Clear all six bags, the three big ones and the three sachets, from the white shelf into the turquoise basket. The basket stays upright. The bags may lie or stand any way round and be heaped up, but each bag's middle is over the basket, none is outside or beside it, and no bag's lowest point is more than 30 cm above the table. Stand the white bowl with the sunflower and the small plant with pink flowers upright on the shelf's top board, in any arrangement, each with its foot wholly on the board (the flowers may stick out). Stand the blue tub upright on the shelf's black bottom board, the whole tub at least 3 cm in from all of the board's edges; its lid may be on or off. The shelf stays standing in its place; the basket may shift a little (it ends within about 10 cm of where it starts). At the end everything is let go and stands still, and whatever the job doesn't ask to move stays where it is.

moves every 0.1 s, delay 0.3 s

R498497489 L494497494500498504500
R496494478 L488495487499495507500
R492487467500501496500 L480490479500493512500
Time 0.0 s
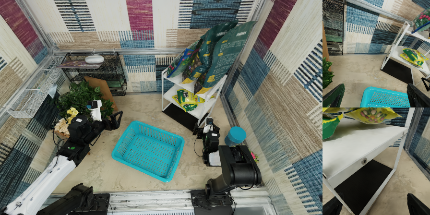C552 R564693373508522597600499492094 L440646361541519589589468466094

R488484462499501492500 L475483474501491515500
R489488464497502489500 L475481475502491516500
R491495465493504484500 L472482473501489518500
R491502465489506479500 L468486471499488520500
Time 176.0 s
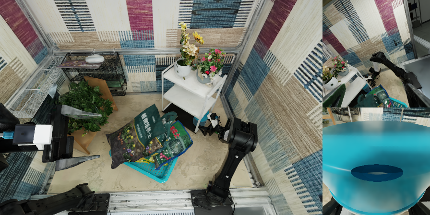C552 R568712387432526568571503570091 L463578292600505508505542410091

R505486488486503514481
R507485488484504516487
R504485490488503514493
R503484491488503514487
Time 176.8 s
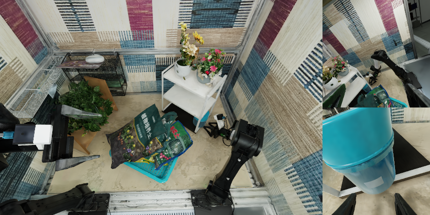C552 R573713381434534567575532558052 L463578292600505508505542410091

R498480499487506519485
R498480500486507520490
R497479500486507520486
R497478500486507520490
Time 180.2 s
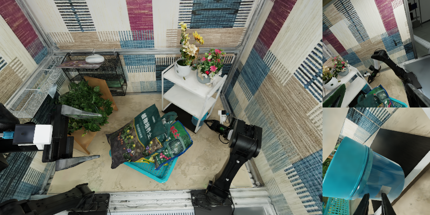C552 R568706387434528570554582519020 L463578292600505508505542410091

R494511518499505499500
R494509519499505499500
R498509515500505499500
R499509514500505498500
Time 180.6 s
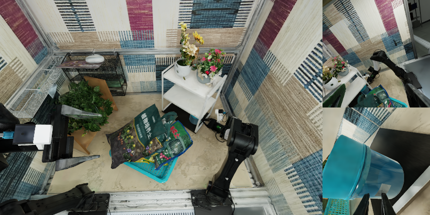C552 R565707389434529570553583516020 L463578292600505508505542410091

R499510513500505498500
R498510514499504498500
R499510511499504498500
R500509511499504499500
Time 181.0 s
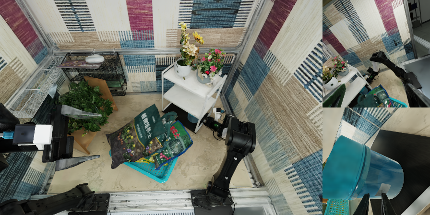C552 R563707392435529571553583515020 L463578292600505508505542410091

R499511510499504499500
R498510512500504499500
R498510511500504498500
R500510509500504498500
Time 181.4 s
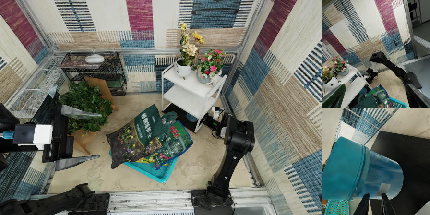C552 R562707394436529571553584514020 L462578292600505508505542410091

R503509507500504498500
R504509506500503498500
R504509506500503498500
R503510505500503498500
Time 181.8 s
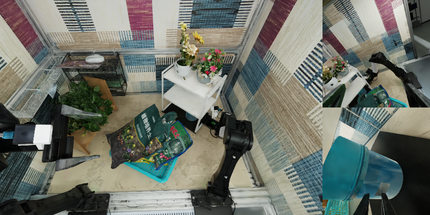C552 R560707396436529571553584513020 L462578292600505508505542410091

R502509504
R501505502
hold
hold
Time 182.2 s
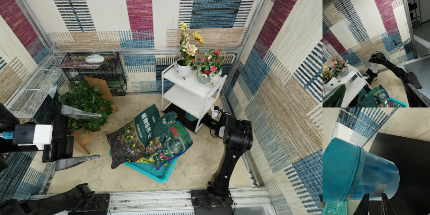C552 R561709397438530572554583512020 L462578292600505508505542410091

hold
hold
hold
R505499492500501500500
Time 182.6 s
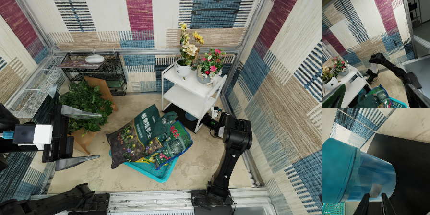C552 R561710397439530573555582512020 L462578292600505508505542410091

R511498486499502500500
R520495475500504499505
R525488471501505497505
R524482475503504496500
R518480480505501494516
R513485481505500494516
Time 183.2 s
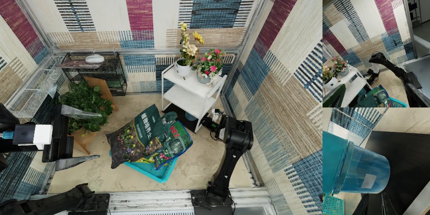C552 R565712392442533575555583506024 L462578292600505508505542410091

R510490480503499494509
R509491481503499495500
R507490485503499496500
R505490487503499497510
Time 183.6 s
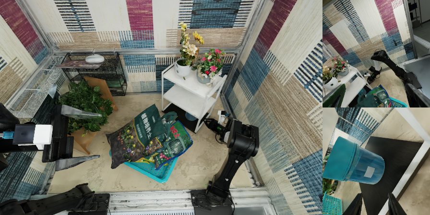C552 R571708387447533578560579508040 L462578292600505508505542410091

R505491487502499497510
R505491488502499497505
R505491487502499497500
R505491487502499497500
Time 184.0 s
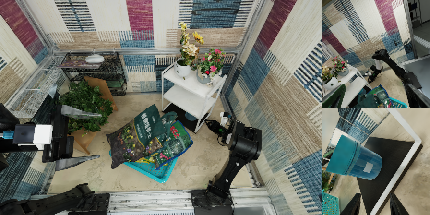C552 R573707384449533579563577509049 L462578292600505508505542410091

R502492489
R501493492
R499494493
R499494493
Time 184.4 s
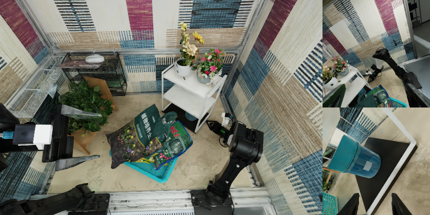C552 R576706382451534580566575509049 L462578292600505508505542410091

R499494493
R499494493
R499495495
R499497497
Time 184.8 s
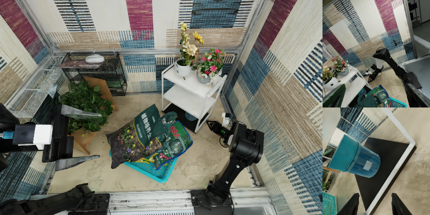C552 R575706382450534580566574510049 L462578292600505508505542410091

hold
hold
hold
hold
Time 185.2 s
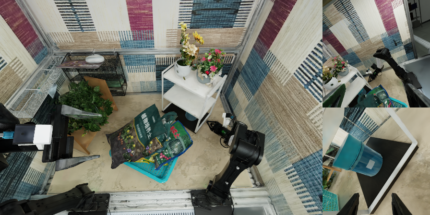C552 R575705381449533580566574511049 L462578292600505508505542410091

hold
hold
hold
hold
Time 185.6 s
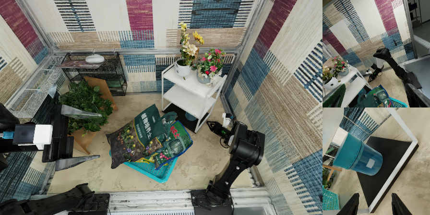C552 R575705381449533580566575511049 L462578292600505508505542410091

hold
hold
hold
hold
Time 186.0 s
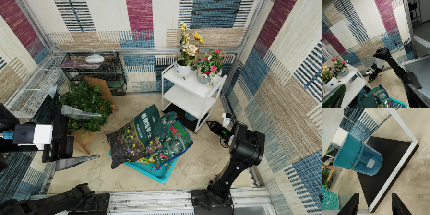C552 R575705381449533580566575511049 L462578292600505508505542410091

hold
hold
hold
hold
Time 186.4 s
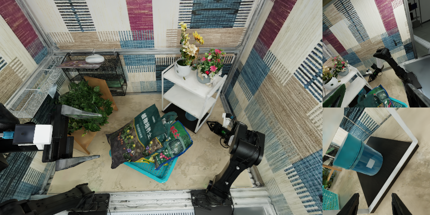C552 R575705381449533580566575511049 L462578292600505508505542410091

done
